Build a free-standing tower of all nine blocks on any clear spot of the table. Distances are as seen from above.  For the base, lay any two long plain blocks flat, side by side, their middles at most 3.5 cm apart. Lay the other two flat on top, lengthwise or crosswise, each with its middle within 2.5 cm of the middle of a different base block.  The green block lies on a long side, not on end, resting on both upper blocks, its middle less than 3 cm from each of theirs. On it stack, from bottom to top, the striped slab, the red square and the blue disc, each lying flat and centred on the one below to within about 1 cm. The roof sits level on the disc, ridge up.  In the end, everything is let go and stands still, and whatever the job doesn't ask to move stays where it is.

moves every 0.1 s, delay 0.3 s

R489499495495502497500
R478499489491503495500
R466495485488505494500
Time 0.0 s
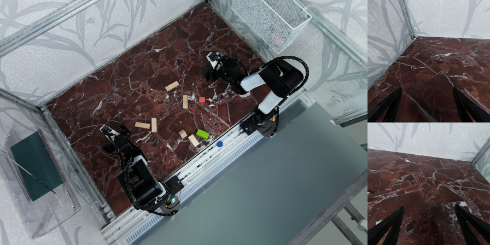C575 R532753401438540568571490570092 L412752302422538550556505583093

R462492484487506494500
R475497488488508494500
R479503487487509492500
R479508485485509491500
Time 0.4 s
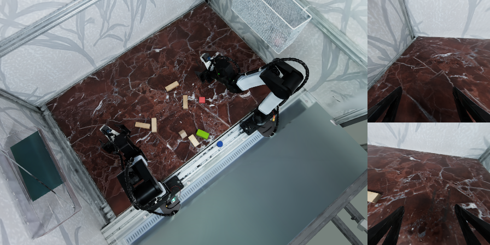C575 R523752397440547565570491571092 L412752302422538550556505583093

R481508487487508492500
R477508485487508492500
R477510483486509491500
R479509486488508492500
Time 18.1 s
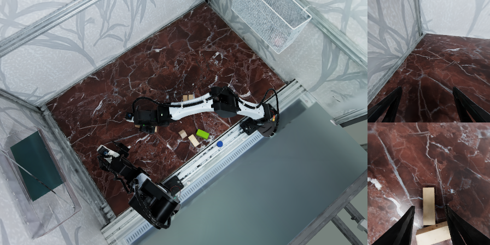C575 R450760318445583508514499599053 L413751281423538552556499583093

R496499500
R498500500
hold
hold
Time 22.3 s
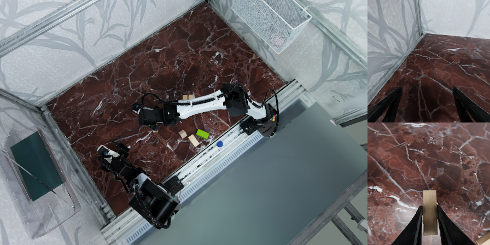C575 R462748323449583525543499590023 L413751281423538552556499583093

R537482534501523504490
R538482535501524505490
R535485532501522504490
R536489532502524504490
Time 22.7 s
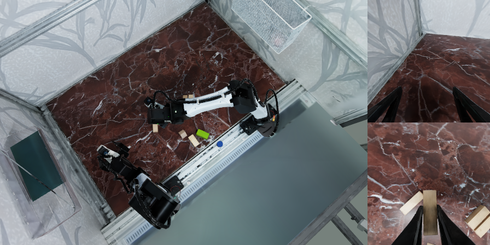C575 R474749329458584534559497581023 L413751281423538552556499583093

R538492532502526503490
R533492527502522502490
R534494528502524502490
R536495530502526502490
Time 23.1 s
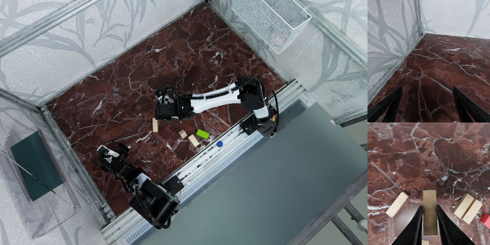C575 R484749336464583542574499567023 L413751281423538552556499583093

R540499531503529502490
R539500530503529501490
R530497523503523501490
R525498519503522501490
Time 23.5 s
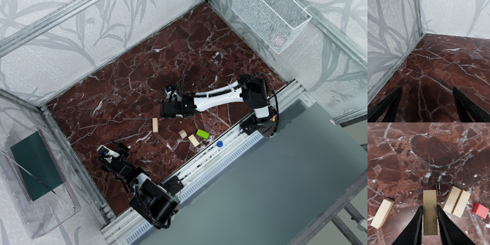C575 R492751340472584547585500552023 L413751281423538552556499583093

R523500517503521500490
R523502517503520499490
R520502516504516498490
R516505514504513497490
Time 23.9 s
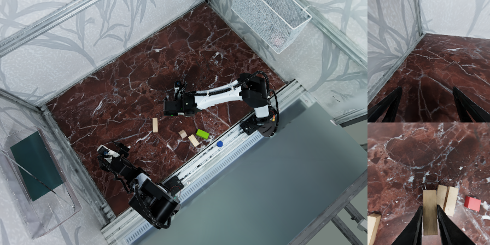C575 R499753345483584552595502530023 L413752281423538552556499583093

R513507512504512496490
R512508511504511496490
R510507511504511496490
R509501510504509497490
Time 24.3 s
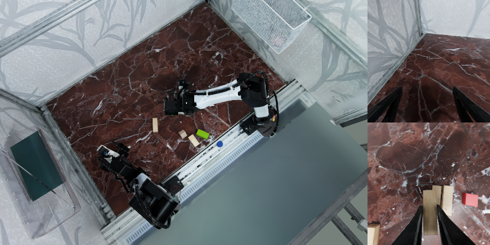C575 R501754346487583554598504517023 L413752281423538552556499583093

R507500510504506497490
R508500510504504497490
R508499510504503496490
R508499510504503496490
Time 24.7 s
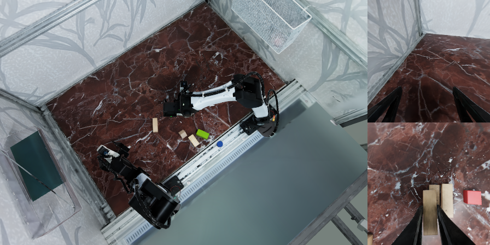C575 R502758346493584554600503508023 L413752281423538552556499583093

R508499510504502496490
R508498510504502496490
R508497510504502496490
R508497510504502496490
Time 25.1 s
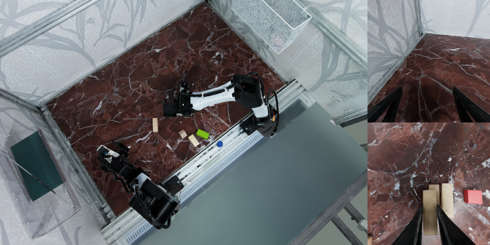C575 R502759346493584554600504507023 L413752281423538552556499583093

R507497509504502496490
R505498506503501497490
R503498503
R501499501
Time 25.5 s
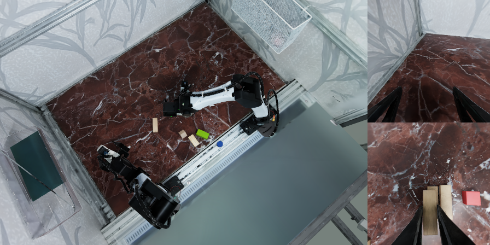C575 R503759347494583555600503506023 L413752281423538552556499583093

hold
hold
hold
hold
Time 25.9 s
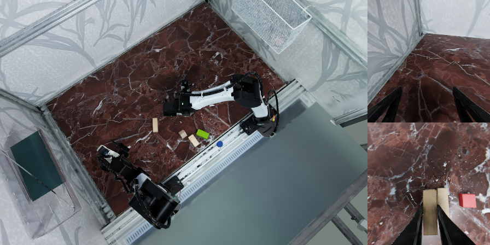C575 R504758349497582558600500505024 L413752281423538552556499583093

R500505500499500499490
R501510500499500497490
R501510500
R501508500
R501503499499500499534
R500501499499500500534
R500500499499500500523
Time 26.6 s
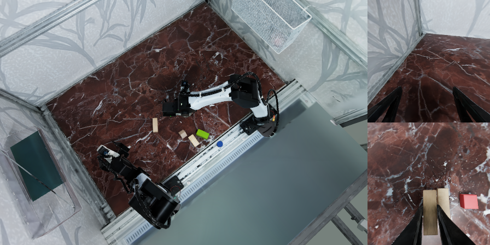C575 R504760349499582558600498505024 L413752281423538552556499583093

R500499499
R500490499499500502500
R500482499499500505500
R493472494499491505500
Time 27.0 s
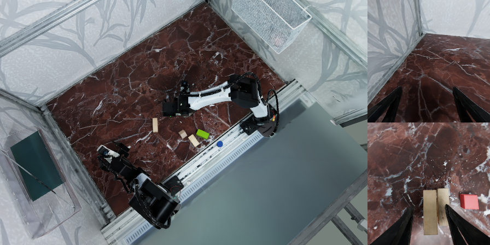C575 R504761349499582558600497505056 L413752281423538552556499583093

R485463488498483505500
R475465480497476504500
R467472473496472502500
R460481465495469501536
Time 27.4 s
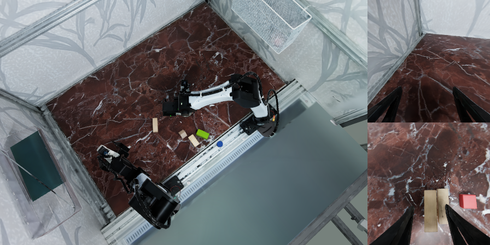C575 R504758349497582558600499507056 L413752281423538552556499583093

R458486462495468500536
R458493463495467500520
R459499464495467499500
R461504464496467498500
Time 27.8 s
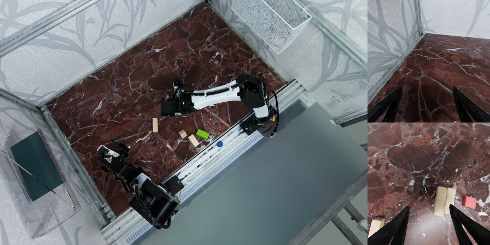C575 R498750346486582555596499526072 L413752281423538552556499583093

R461504464496467498500
R460503463496466499500
R461502464495466500500
R463503465495466500500
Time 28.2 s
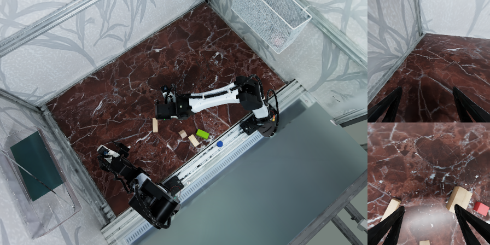C575 R487749337472584546583497555091 L413752281423538552556499583093

R464504466495466501500
R466505467496466501500
R467505467496465501500
R469504469496465502500
